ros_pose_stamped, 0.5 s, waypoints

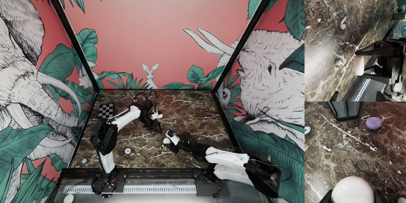R 188 -53 77, 43 71 -56, 83 -56 -8, 49. L 233 10 138, -33 -64 -69, -39 -57 72, 47. Camera -126 53 887, 63 -1 -77, 0 -100 0
right_pose: {position: {x: 0.1879, y: -0.0529, z: 0.0773}, orientation: {x: -0.789, y: -0.399, z: -0.396, w: 0.249}}
right_gripper: {position: 0.0491}
left_pose: {position: {x: 0.2328, y: 0.0105, z: 0.1381}, orientation: {x: 0.883, y: -0.256, z: -0.078, w: 0.385}}
left_gripper: {position: 0.0468}

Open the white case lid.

right_pose: {position: {x: 0.1959, y: -0.0409, z: 0.1193}, orientation: {x: -0.723, y: -0.417, z: -0.477, w: 0.275}}
right_gripper: {position: 0.0392}
left_pose: {position: {x: 0.2047, y: -0.0134, z: 0.1361}, orientation: {x: 0.872, y: -0.227, z: -0.112, w: 0.418}}
left_gripper: {position: 0.0456}
